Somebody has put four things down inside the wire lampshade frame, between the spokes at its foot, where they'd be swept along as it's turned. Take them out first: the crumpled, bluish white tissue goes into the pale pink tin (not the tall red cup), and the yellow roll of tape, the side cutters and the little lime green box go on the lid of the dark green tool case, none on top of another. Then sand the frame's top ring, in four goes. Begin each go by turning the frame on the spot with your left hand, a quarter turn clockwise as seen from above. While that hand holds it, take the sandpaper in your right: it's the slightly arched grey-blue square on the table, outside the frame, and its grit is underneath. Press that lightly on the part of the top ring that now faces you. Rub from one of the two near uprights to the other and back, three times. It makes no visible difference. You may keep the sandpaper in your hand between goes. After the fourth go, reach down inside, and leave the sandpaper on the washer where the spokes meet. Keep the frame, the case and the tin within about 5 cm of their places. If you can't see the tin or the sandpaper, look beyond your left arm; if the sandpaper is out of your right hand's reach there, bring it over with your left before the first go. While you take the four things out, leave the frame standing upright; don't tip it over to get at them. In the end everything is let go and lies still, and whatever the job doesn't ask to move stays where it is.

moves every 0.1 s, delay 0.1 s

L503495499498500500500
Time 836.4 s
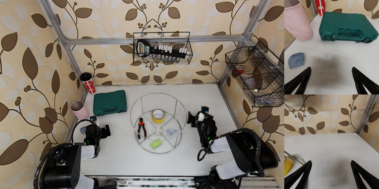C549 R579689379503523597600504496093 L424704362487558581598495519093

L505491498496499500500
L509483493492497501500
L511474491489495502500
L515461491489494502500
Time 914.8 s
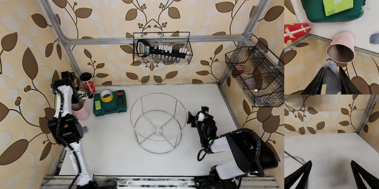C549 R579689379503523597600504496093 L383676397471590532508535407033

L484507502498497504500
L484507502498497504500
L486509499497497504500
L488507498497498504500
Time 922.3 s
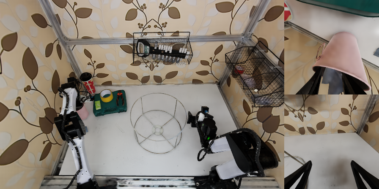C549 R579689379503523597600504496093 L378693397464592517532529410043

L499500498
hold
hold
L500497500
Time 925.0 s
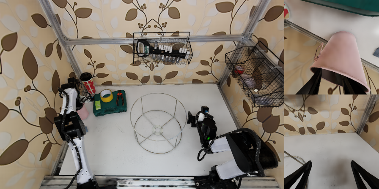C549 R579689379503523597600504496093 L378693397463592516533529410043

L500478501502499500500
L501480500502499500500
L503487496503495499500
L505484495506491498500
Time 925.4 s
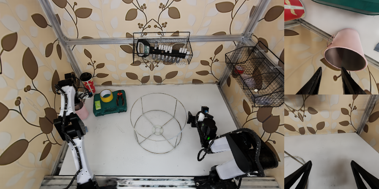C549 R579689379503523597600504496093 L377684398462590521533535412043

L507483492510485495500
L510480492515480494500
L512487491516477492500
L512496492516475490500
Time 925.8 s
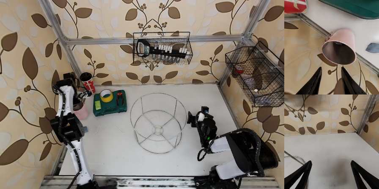C549 R579689379503523597600504496093 L379680393462590521545538419043

L511503494516475489500
L510508494516476488500
L510509493516477489507
L508506494516477489507
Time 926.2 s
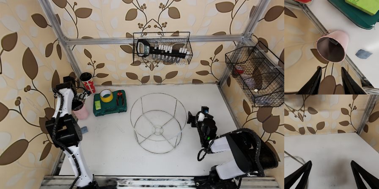C549 R579689379503523597600504496093 L382681387464591522565541436044

L507504495517477489509
L506505495517476489506
L506508493517475488508
L505510492517474488505
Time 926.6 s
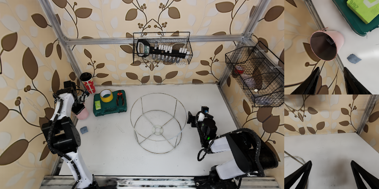C549 R579689379503523597600504496093 L386683382467591525580541456055

L503511493517474488508
L502511493517474488506
L502512494517474488507
L502513494517474488500
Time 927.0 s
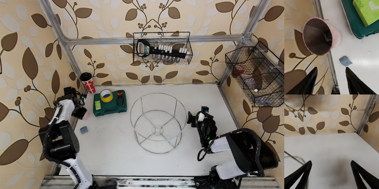C549 R579689379503523597600504496093 L389688376470591528592536481064

L502513495517474488500
L502514495517474487500
L502514496517474487500
L502515496517474488500
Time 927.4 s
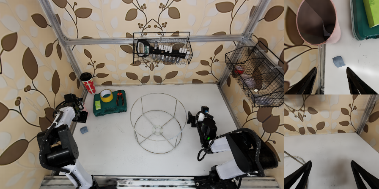C549 R579689379503523597600504496093 L391693370473591531596526507067

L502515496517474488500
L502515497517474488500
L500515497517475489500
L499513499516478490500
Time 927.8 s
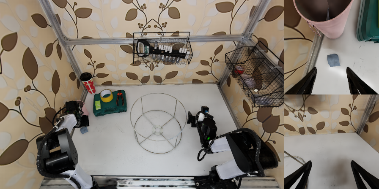C549 R579689379503523597600504496093 L393699365474590535594514533067

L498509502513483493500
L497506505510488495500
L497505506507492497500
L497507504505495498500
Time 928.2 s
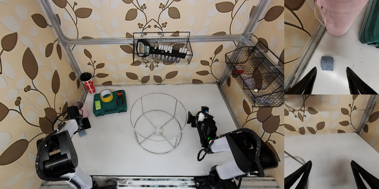C549 R579689379503523597600504496093 L394703363475588539588505547067

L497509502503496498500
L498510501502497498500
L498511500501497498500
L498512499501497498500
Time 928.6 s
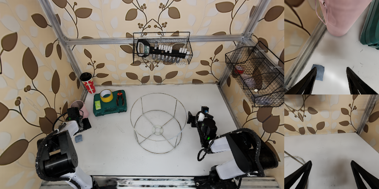C549 R579689379503523597600504496093 L394704363474588540587503549067

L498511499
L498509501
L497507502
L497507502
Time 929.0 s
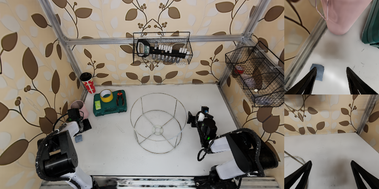C549 R579689379503523597600504496093 L394706362474588540586502550067

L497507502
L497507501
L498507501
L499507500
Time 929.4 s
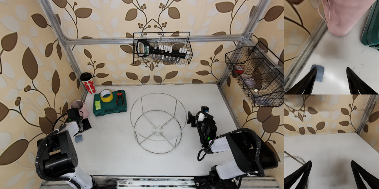C549 R579689379503523597600504496093 L393705363474587541586501551067

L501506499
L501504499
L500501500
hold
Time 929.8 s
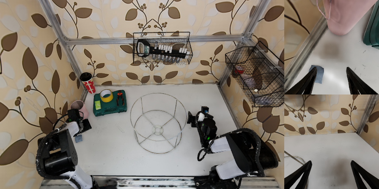C549 R579689379503523597600504496093 L393707363475588540586501552067

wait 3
L497498493500502500500
L495496486500504500500
L492494477500506500500
L493489475501508501500
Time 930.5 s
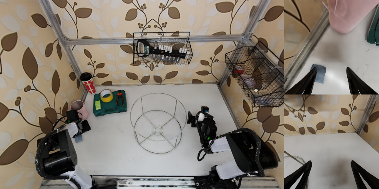C549 R579689379503523597600504496093 L392709360476589539585500552067

L494484479502509502500
L497486483501510502500
L500491487500509501500
L501496488500508501500
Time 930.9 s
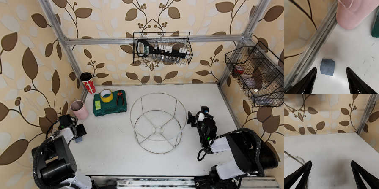C549 R579689379503523597600504496093 L388706353477588541587500549067

L502499489500507501500
L501499491500507501500
L499497494501506501500
L498496495502506502500
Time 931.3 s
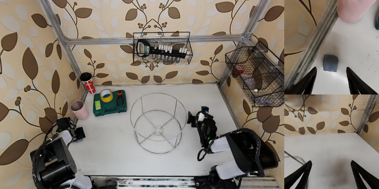C549 R579689379503523597600504496093 L388708349479589540589500545067

L499497495502505502500
L500496497502505502500
L500493501503504502500
L500491503503504502500
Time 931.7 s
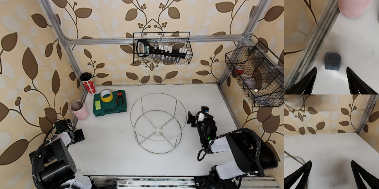C549 R579689379503523597600504496093 L387709347481590540590500543067

L501491502503503502500
L501492502502503502500
L501492502502503502500
L500493502502502502500
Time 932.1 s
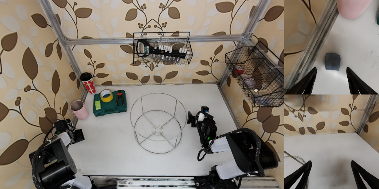C549 R579689379503523597600504496093 L387708347481589541591500542067

L500496501
hold
hold
hold
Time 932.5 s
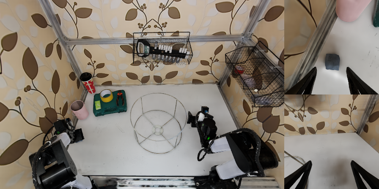C549 R579689379503523597600504496093 L387707348480588543591501541067

L498503504502501501500
L496505509504502503500
L496512509504502502500
L496517507
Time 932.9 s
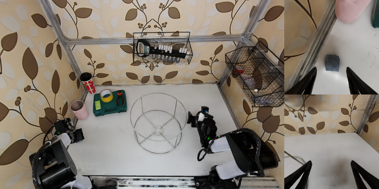C549 R579689379503523597600504496093 L387707349479587545592501540067

L498521504500501500500
L498517502
L498513501499500499500
L499512500
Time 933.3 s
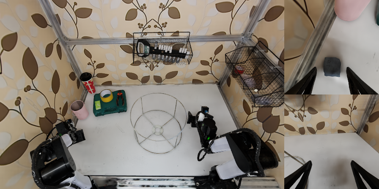C549 R579689379503523597600504496093 L387712349479586546592501538067

L501514498497500498500
L502516497496500498500
L502516496496500497500
L502514497497500498500
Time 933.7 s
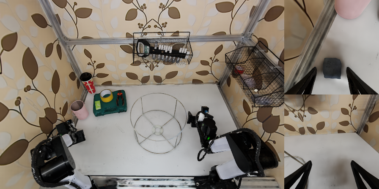C549 R579689379503523597600504496093 L387714349480587546592501538067

L501511497497500498500
L501509498
L501508498
L501507498
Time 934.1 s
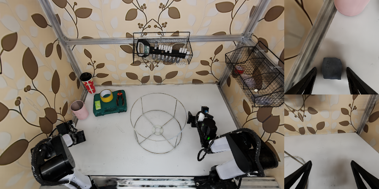C549 R579689379503523597600504496093 L387715349481587545593501538067

L501507498
L500506499
L500503500
L500502500
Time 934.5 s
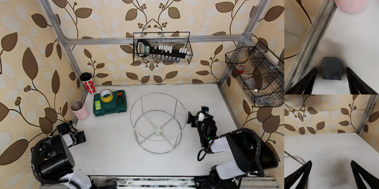C549 R579689379503523597600504496093 L387716349481588544593500538067

L500502500
L500502499
L500502499
L500502498
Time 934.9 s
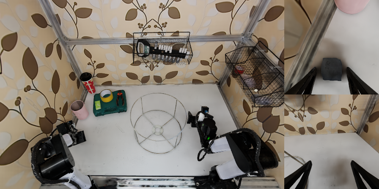C549 R579689379503523597600504496093 L387716349482588544593500538067

L500502498499499500460
L500502498499499500460
L501502498499499500460
L501502498499500500460
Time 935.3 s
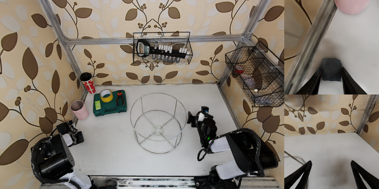C549 R579689379503523597600504496093 L387716349481588544593500538044

L501502498499500500460
L501502498499500500460
L502496495499499499490
L503489493498499499490
L511479486497496499490
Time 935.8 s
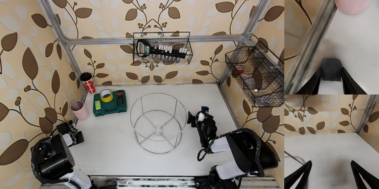C549 R579689379503523597600504496093 L387716349481588544593500538044

L517470479496492499490
L527468477498490501490
L535475476499488501490
L537488473499488501490
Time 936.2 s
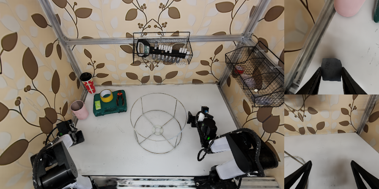C549 R579689379503523597600504496093 L392708345480588542591501542044

L535494471498487500490
L533494472500486501490
L533492474501486502490
L534492474502486503490
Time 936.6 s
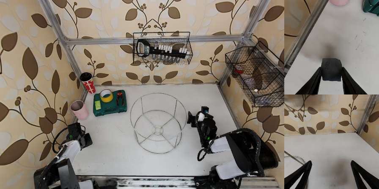C549 R579689379503523597600504496093 L406706338477589540588502547044

L533492474502485503490
L531493474502485503490
L530494474503484502490
L530494474503484502490
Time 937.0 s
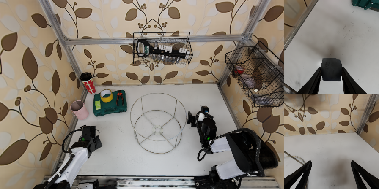C549 R579689379503523597600504496093 L420703333474588540586502551044

L529494475504484502490
L528494476504484502490
L527493478505485501490
L528490481506485501490
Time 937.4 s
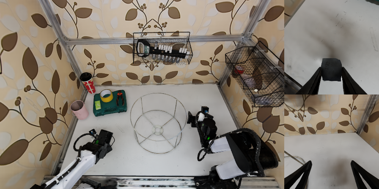C549 R579689379503523597600504496093 L434703327472588539583502555044

L517490488506486501490
L518490489506487501490
L521491488506488501490
L530491485505491501490
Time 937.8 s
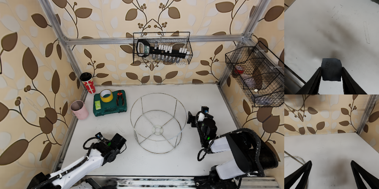C549 R579689379503523597600504496093 L445703323471587539580500560044

L522491489505491501490
L520492490504491501490
L523493489503491501490
L530493488502493501490
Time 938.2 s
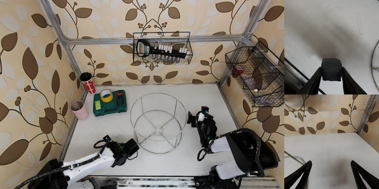C549 R579689379503523597600504496093 L458703319470587538578499563044

L523493490502494501490
L522498492501494500490
L524503492500495500490
L530506492499496500490
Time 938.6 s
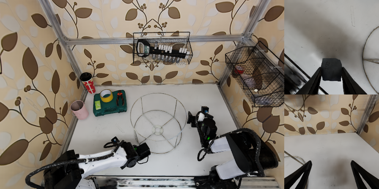C549 R579689379503523597600504496093 L467703317470587538576498564044

L526504493499497500490
L515509496
L506512497501498500490
L502515498
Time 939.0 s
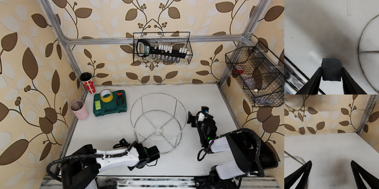C549 R579689379503523597600504496093 L476707316470588537576499565044

L502514498501501501490
L500512497
L498507497
L495505496
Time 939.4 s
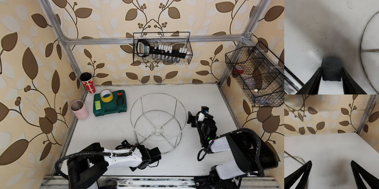C549 R579689379503523597600504496093 L478712317471588537576498565044

L492505495500500503490
L489506494500500505490
L488507494499501505490
L488507494499501505490
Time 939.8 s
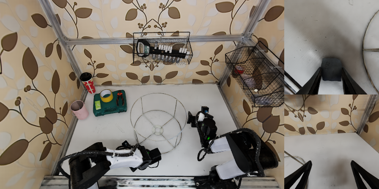C549 R579689379503523597600504496093 L478714316470588537576498565044

L489504495500500504490
L491501496500500504490
L492499496500500504490
L492498496500500504490
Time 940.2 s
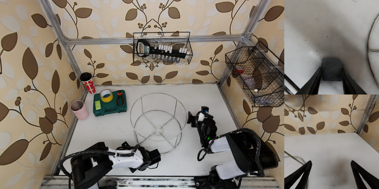C549 R579689379503523597600504496093 L477716316469588536576500565044

L492498497500500503490
L492497497500500503490
L492497497500500503490
L492498497500500503490
L493498498
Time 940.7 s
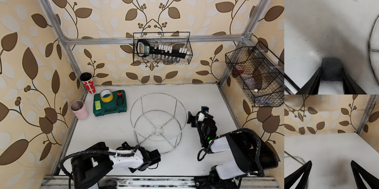C549 R579689379503523597600504496093 L477716315469588536576501565044

L494498498
L495498499
L497498500
L499498501
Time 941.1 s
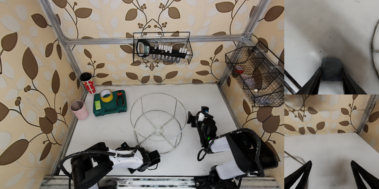C549 R579689379503523597600504496093 L475716315467587536576502565044

L501498501
L502498502
L504499503
L504499503
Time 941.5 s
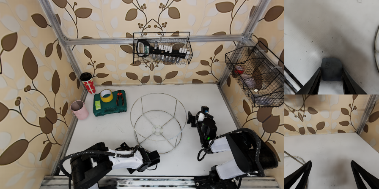C549 R579689379503523597600504496093 L474715314466587535576504565044

L503500502
L504500502
L503500502
L503500502
L503500502
L502500501
hold
